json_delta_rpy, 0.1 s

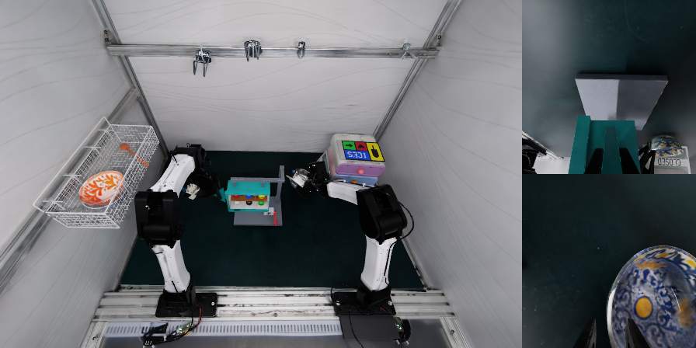R 482 -130 54, 55 36 -75, 78 -55 31, 25. L 363 224 145, -2 -42 -91, 100 -1 -2, 10. Camera -125 64 865, 64 -2 -76, -1 -100 1

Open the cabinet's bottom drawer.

{"right": {"position": {"x": -5.4, "y": -3.4, "z": 0.9}, "rotation": {"roll": 1.3, "pitch": -1.7, "yaw": -3.2}, "grip": 0.29}, "left": {"grip": 0.00}}
